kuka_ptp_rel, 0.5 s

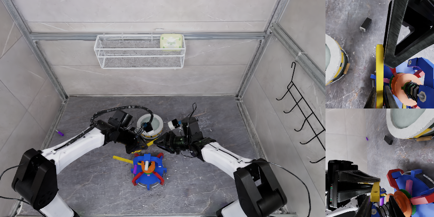R joints 26 86 47 1 -44 55, 298 -39 156, 22 86 -45, 0 -46 -89, 25. L joints -32 96 71 -36 30 33, 299 22 139, 9 -65 -76, -96 -26 11, 9. Camera -120 -51 885, 65 -1 -76, -2 -100 0

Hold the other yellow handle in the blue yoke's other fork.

R: PTP_REL {A1 1.69, A2 2.64, A3 0.28, A4 3.62, A5 1.05, A6 1.76}
R: GRIP(26.7)
L: PTP_REL {A1 0.00, A2 -0.22, A3 0.03, A4 -0.04, A5 -0.06, A6 0.00}
L: GRIP(0.0)
